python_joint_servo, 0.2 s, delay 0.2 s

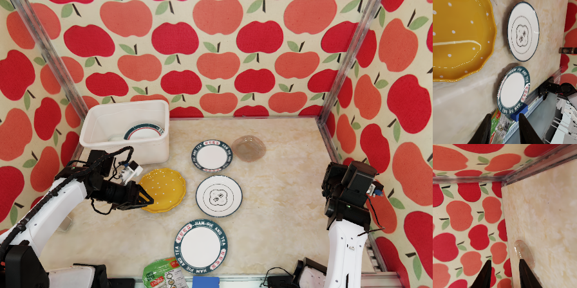R joints -28 48 39 -19 -12 84, 288 -413 220, 86 -22 -46, -45 11 -89, 32. L joints -5 72 53 -59 43 -6, 223 169 148, 9 -69 -72, -9 -72 69, 33. Camera -140 -54 858, 64 0 -76, -1 -100 -1
right.servo_j([-0.483, 0.835, 0.681, -0.336, -0.211, 1.464])
right.gripper.move(0.032)
left.servo_j([-0.084, 1.262, 0.928, -1.027, 0.752, -0.112])
left.gripper.move(0.033)

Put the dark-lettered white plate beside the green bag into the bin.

right.gripper.move(0.033)
left.servo_j([-0.220, 1.122, 0.709, -0.915, 0.727, -0.259])
